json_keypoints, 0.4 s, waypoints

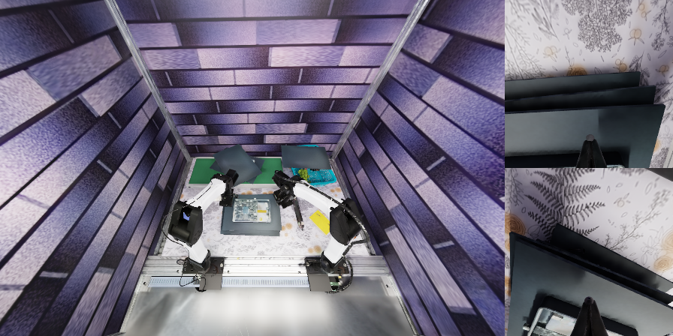R 286 -91 106, 5 15 -99, -89 -43 -11, 2. L 295 204 102, 3 7 -100, 100 -3 3, 2. Camera -99 47 920, 63 1 -78, 0 -100 -2
{"right": {"points": [280.0, -109.5, 224.0, 296.1, -86.7, 106.8, 276.5, -96.2, 104.3]}, "left": {"points": [291.2, 196.5, 221.7, 306.2, 204.1, 102.3, 284.0, 204.8, 101.7]}}

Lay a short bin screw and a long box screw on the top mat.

{"right": {"points": [285.6, -98.1, 202.5, 299.3, -72.6, 85.6, 281.5, -81.4, 83.3]}, "left": {"points": [294.2, 188.6, 202.3, 306.0, 195.6, 82.6, 286.0, 196.6, 82.4]}}
